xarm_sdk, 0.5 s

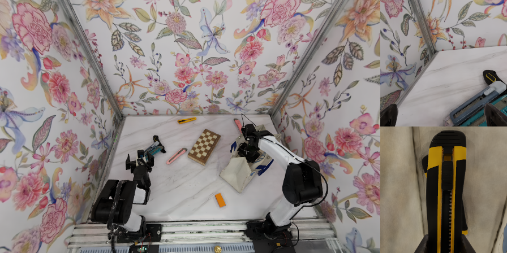R 339 -243 85, 11 -1 -99, -73 -68 -8, 33. L 351 348 121, 93 35 -10, 32 -92 -24, 96. Camera -89 79 899, 63 -2 -77, -2 -100 1
right.set_servo_cartesian([339.2, -243.3, 85.2, -175.5, -4.8, -47.3])
right.set_gripper_position(292)
left.set_servo_cartesian([351.0, 348.0, 120.9, -111.9, -74.8, -48.2])
left.set_gripper_position(850)

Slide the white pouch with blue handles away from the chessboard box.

right.set_servo_cartesian([341.6, -243.4, 88.2, -174.8, -4.8, -47.3])
right.set_gripper_position(397)
left.set_servo_cartesian([351.0, 348.0, 121.1, -111.8, -74.8, -48.3])
